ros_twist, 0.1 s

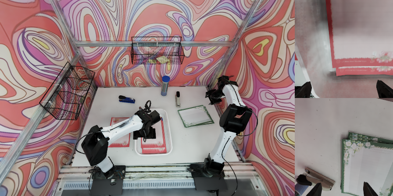R 457 -417 137, 28 8 -96, -93 -24 -30, 59. L 179 81 108, 0 0 -100, 2 -100 0, 91. Camera -123 64 882, 64 0 -77, -1 -100 0

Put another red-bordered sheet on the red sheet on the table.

right_twist: {linear: {x: 0.000, y: 0.000, z: 0.000}, angular: {x: 0.00, y: 0.00, z: 0.00}}
right_gripper: {position: 0.059}
left_twist: {linear: {x: -0.001, y: -0.003, z: 0.003}, angular: {x: 0.00, y: 0.00, z: 0.00}}
left_gripper: {position: 0.091}
